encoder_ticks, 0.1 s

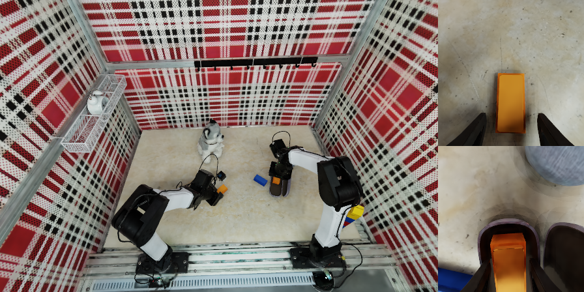R joints 14 109 71 -43 6 35, 366 -230 30, 16 -6 -99, -37 -93 0, 40. L joints -33 92 35 4 10 12, 289 82 30, 41 -47 -78, -75 -66 1, 58. Camera -135 68 881, 65 0 -76, -3 -100 -2
2211,3293,2854,1556,2113,2446,40,1675,3092,2451,2094,2161,2183,58

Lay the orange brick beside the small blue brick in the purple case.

2211,3293,2854,1556,2113,2446,40,1666,3127,2468,2134,2156,2176,57
